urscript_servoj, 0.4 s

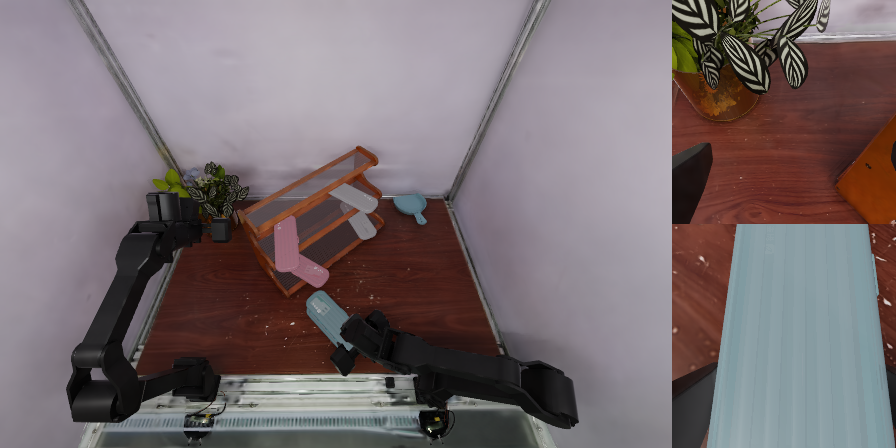R joints 69 54 21 -19 14 19, 130 -93 64, 45 46 -76, 71 -71 -1, 70. L joints 0 71 76 -46 0 1, 355 306 298, 76 0 -65, -1 -100 -1, 86. Camera -118 -68 878, 63 2 -77, 1 -100 -1
servoj([1.1956, 0.9367, 0.3623, -0.3303, 0.2513, 0.3291]) # right
rq_move(46) # right
servoj([0.0020, 1.2403, 1.3306, -0.7963, -0.0011, 0.0090]) # left
rq_move(1) # left

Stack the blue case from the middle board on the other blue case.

servoj([1.1833, 0.9699, 0.3118, -0.2450, 0.2236, 0.3089]) # right
rq_move(167) # right
